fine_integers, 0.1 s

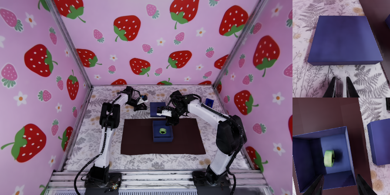R 315 -81 116, 3 40 -91, 99 -16 -4, 54. L 487 63 22, -4 -82 -58, -100 3 2, 16. Camera -117 60 882, 64 0 -77, -1 -100 0
31455,-8076,11555,-21547,-18112,-4211,5365,48715,6290,2229,16238,-16493,8150,1610

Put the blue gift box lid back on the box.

35108,-9316,12120,-20128,-18052,-5225,6604,48730,6309,2211,16256,-16505,8144,1615
